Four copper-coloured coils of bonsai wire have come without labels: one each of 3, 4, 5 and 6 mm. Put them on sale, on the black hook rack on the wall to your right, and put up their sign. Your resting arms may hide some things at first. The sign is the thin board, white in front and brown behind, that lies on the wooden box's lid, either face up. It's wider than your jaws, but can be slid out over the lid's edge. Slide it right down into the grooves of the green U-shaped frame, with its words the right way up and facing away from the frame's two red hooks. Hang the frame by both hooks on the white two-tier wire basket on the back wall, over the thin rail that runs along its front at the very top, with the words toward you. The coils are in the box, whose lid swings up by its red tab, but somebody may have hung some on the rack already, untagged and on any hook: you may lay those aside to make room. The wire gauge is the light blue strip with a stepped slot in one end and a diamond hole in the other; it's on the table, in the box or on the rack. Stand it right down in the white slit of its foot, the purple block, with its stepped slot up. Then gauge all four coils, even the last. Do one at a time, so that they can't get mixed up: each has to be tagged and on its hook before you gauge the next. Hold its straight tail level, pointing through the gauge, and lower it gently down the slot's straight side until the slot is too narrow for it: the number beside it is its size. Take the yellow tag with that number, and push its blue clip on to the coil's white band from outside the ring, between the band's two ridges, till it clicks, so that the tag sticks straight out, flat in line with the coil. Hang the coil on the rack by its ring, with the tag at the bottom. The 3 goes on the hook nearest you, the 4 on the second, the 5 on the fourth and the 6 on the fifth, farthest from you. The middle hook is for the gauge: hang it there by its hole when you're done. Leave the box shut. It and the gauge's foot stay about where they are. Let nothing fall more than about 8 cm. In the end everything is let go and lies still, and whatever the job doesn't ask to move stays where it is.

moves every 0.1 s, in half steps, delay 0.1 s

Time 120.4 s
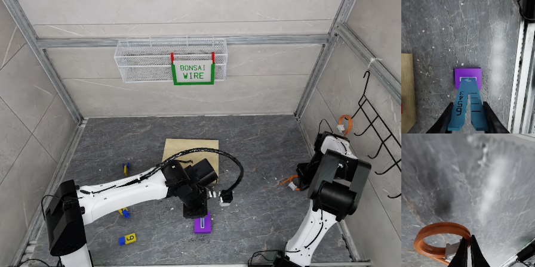C550 R599712353486598487521490403007 L502691324527596503503502400037

R483544476488500516495 L486508489495498506490
R485534478489500514495 L486508489495498506490
R485530480490500513495 L486508489495498506490
R485528480490500513495 L486508489495498506490
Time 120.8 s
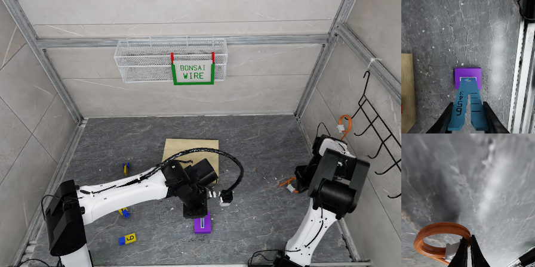C550 R598716353486598486521489403007 L502691324527596503503502400037

R485528478489500514495 L486508489495498506490
R483530476488500516495 L486508489495498506490
R483532476488500516495 L486508489495498506490
R483528476489500514495 L486508489495498506490
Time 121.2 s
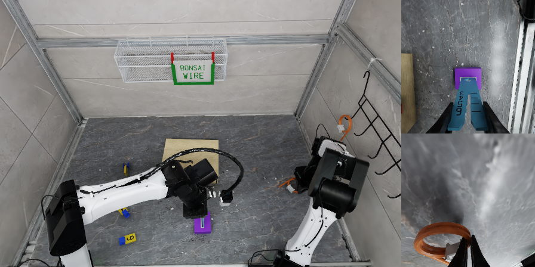C550 R598719353486598486521490403007 L502691324527596503503502400037

R484522475489500514495 L486508489495498506490
R484516475489500514495 L486508489495498506490
R484514475489500514495 L486508489495498506490
R484514475489500514495 L486508489495498506490
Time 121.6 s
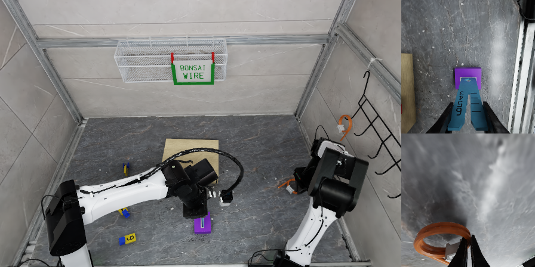C550 R598720353486598487521490403007 L502691324527596503503502400037

R483514474488500516495 L486508489495498506490
R484512475487498513495 L486508489495498506490
R485506480490498510495 L486508489495498506490
R490500487493498505495 L486508489495498506490
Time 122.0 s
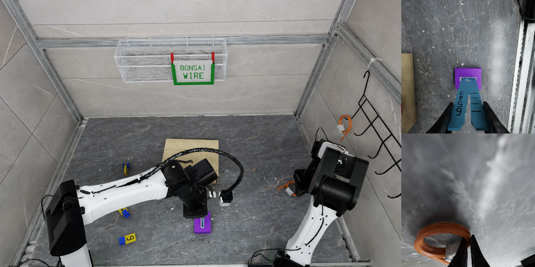C550 R597722351481597483522487403007 L502691324527596503503502400037

R493498492 L486508489495498506490
R495498496 L486508489495498506490
L486508489495498506490
L486508489495498506490
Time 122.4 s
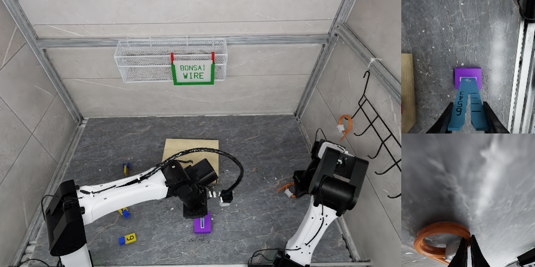C550 R596721350480596481522486404007 L502691324527596503503502400037

L486508489495498506490
L486508489495498506490
R502500501500500500514 L485506490495498506490
R502500501500500500514 L482506491495498506490
R502500501500500500511 L482504491495498506490
L481504492495498506490
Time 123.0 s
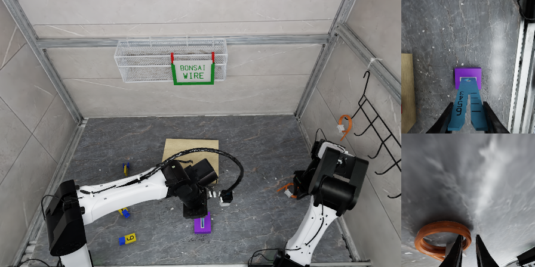C550 R596721350480596481522486404019 L502691324527596503503502400037

R506484505 L478502493495498506490
R508466509 L478502493495498506490
R513448513 L477500494495498506490
R515442517 L477500494495498506490
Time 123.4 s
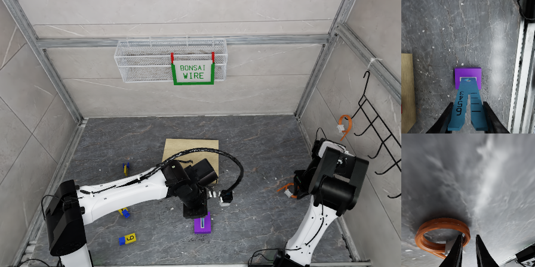C550 R597719350479596480522485404019 L502691324527596503503502400037

R513446510 L477500494495498506490
R509452505 L475500493494498508490
R509458502 L475500493494498508490
R510462503 L475500493494498508490
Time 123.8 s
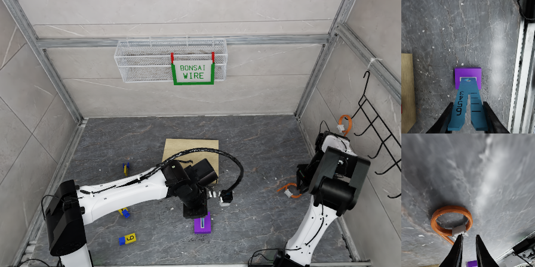C550 R598713352479596480523485404019 L502691324527596503503502400037

R509466505 L475500493494498508490
R511468506 L475500493494498508490
R509470505 L474498495494498508490
R509476505 L474500495494498508490
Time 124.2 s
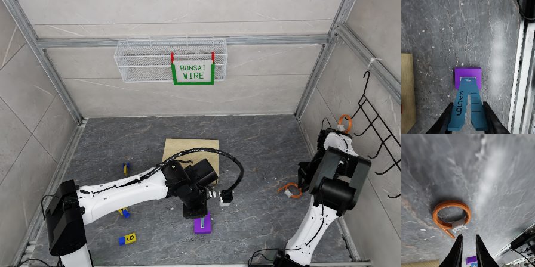C550 R598710352479596479523485404019 L502691324527596503503502400037

R509482505 L474502495494498508490
R509484505 L474504495494498508490
R509484507505502497500 L474508495494498508490
R509484507505502497500 L474508495494498508490
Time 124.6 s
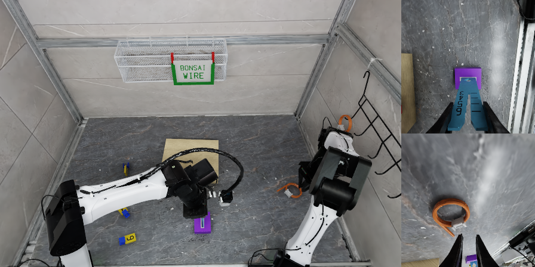C550 R598709352478595479523484404019 L502691324527596503503502400037

R509484507505502497500 L474508495494498508490
R508486506505502497500 L474508495494498508490
R505490504 L474508495494498508490
R502492501 L474508495494498508490
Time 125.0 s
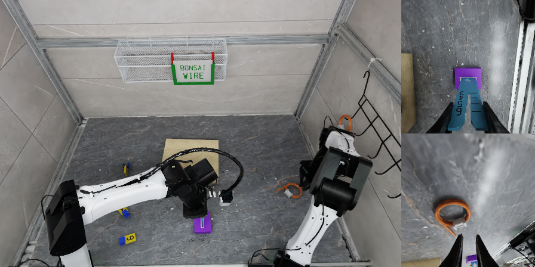C550 R599708352479596480522485404019 L502691324528596503503502400037

R500492503 L474508495494498508490
R500492503 L475508493494498508490
R500492503 L475508493494498508490
R500496503 L475508493494498508490
L475508493494498508490
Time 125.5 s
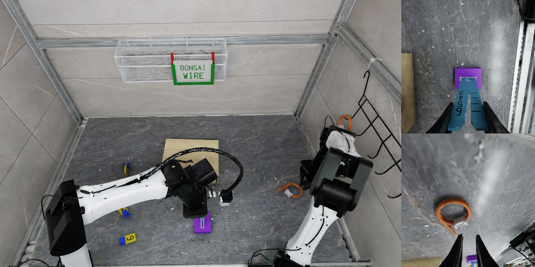C550 R599707353479596481522486404019 L502691324528596503503502400037

L475506493495498506490
L475508493494498508490
L475508493494498508490
L475508493494498508490
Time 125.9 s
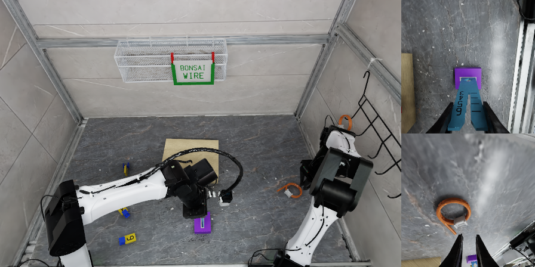C550 R599707353479596481522486404019 L502691324528596503503502400037

L475508493494498508490
L474506495494498508490
L472506496494498508490
L471504498494498508490
L470504496494498508490
L470502496495500509490
L468500495495500509490
L468500495495500509490
L467500497495500509490
L467502497495500509490
L467502497495498509490
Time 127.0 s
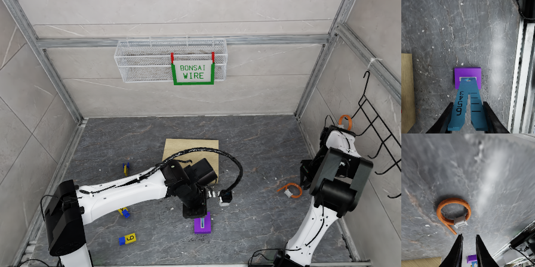C550 R599707353479596481522486403019 L501691324527596502502502400037

L470504496497498508490
L470504496497498508490
L470504496497498508490
L471504498497498508490
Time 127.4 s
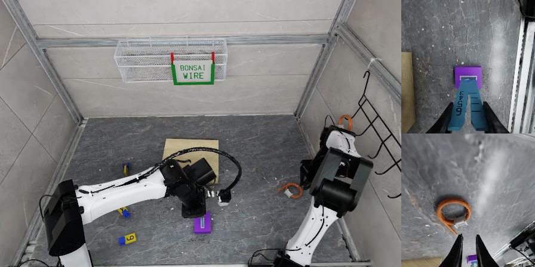C550 R599707353479596481522486403019 L501691324528596502503502400037

L471504498497498508490
L471504498495498509490
L472504496495498509490
L472504496495498509490
L472504496495498509490
L472504496495498509490
L472504496495498509490
L471504498495498509490
L471504498495498509490
L472504496495498509490
L472504496495498509490
L474502497495498509490
L476502499495498509490
L476500499495500509490
L478500498495500509490
L480498499495500509490
L482496501495500509490
L482498501497498508490
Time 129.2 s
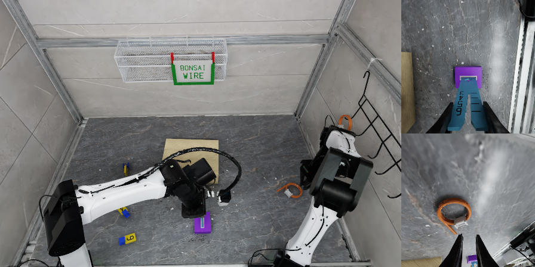C550 R599707353479596482522486403019 L501691324527596502502501400037

L482498501497498508490
L480502502497498508490
L480504502497498508490
L480504502497498508490
L480504502497498508490
L480504502497498508490
L482504501497498508490
L481504498497500508490
L482504496497500508490
L484504498497500508490
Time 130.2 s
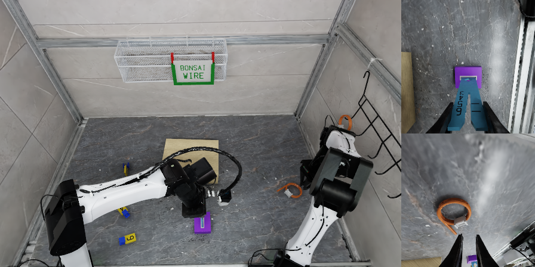C550 R599707353479596482522486403019 L501691324527596501502501400037

L484504498498500506490
L484504498498500506490
L485504496499500507490
L485504496499500507490
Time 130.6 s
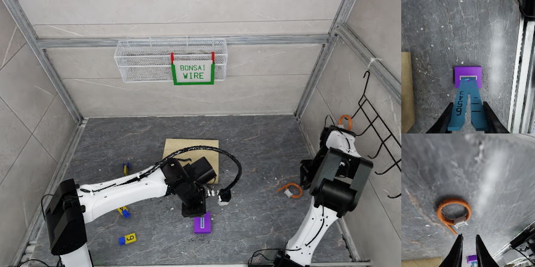C550 R599707353479596482522486403019 L501691324527596501502500400037

L485504496499498507490
L488504496
L490504497
L491504495
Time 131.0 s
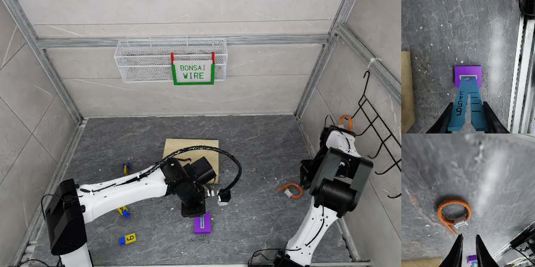C550 R599707353479596482522486403019 L500691324526596500502500400037

L491504495
L492504497
L492504497
L492504497
L494504495
L494504495
L495504496
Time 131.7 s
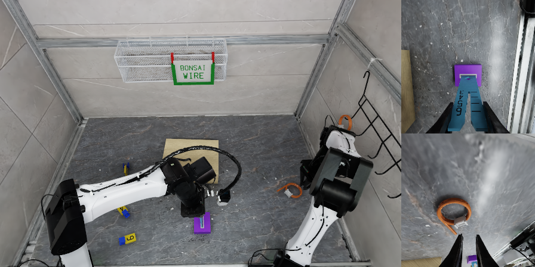C550 R599707353479596482522486403019 L500691324525597500502500400037

L495504496
L495504496
L495504496
L495504496
L495504496
L495504496
L495504496
L497502498
L498500499
L498500499498498506490
L503500500498498506490
L506498502501498506490
L509498502
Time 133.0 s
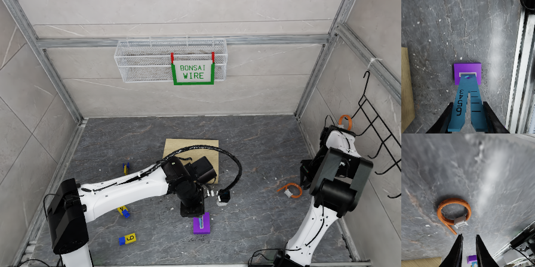C550 R599707353479596482522486403019 L499691324522597499502499400038

L508498503502498504490
L509498507
L512500507
L509502507503496502490
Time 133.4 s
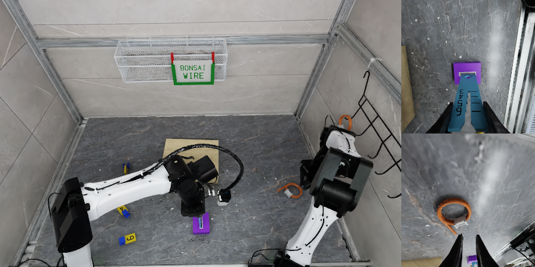C550 R599707353479596482522486403019 L499691324520598498502498400038

L509504507
L509506507
L509506507
L508506506
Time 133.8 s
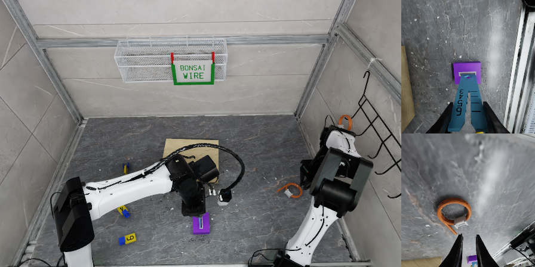C550 R599707353479596482522486403019 L499691324519598498502497400038

L508506506
L508506506
L509506507
L509506507
L509506507
L508506506
L507506508
L507506508
L507506508
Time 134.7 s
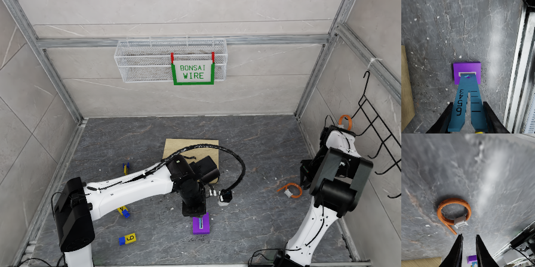C550 R599707353479596482522486403019 L499691324519598498502498400038

L507506508
L507506508
L508504509
L510504510
L510502513503500500490
L510502513
L512500514504500501490
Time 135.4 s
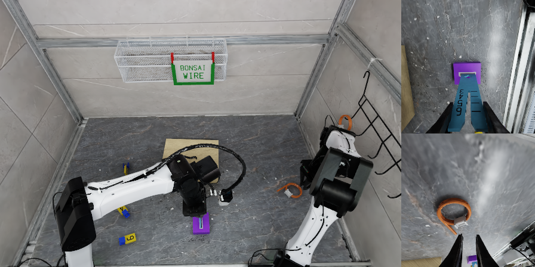C550 R599707353479596482522486403019 L500691324518598498503497400038

L512500514
L512498514
L510498516506500499490
L510498516
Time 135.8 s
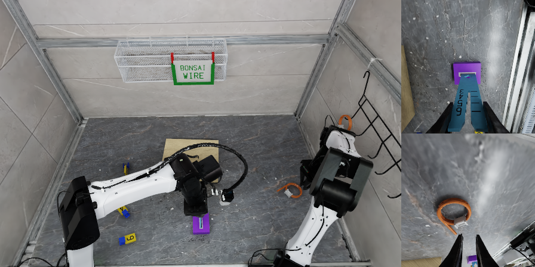C550 R599707353479596482522486403019 L500691324516599497503497400038

L510500516
L512502514507500498490
L512504514507500498490
L512504514507500498490
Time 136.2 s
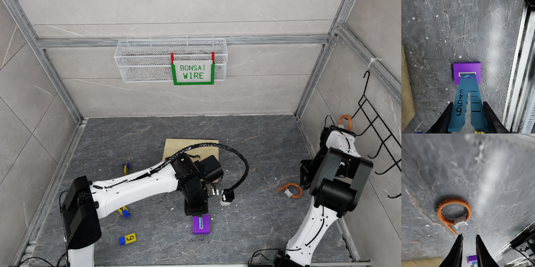C550 R599707353479596482522486403019 L500691324516599497502496400038

L510504516507500498490
L510504516507500498490
L510506516507500498490
L510504516507500498490
L510504516507500498490
L510506516507500498490
L510504516507500498490
L509504515507500498490
L510504516507500498490
L510504516505500497490
L510504516505500497490
L509504515505500497490
R485486522503496490500 L512506514507500498490
R472474544506494479500 L512506514507500498490
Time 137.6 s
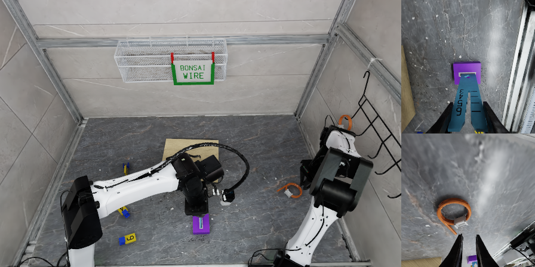C550 R599707353480596482522486403019 L500691324515599497502496400038

R468468554508494473500 L513506516507500498490
R476454563511494463500 L512506517505500497490
R494444562513496454500 L514506518507500498490
R513432564515498448500 L514506518505500497490
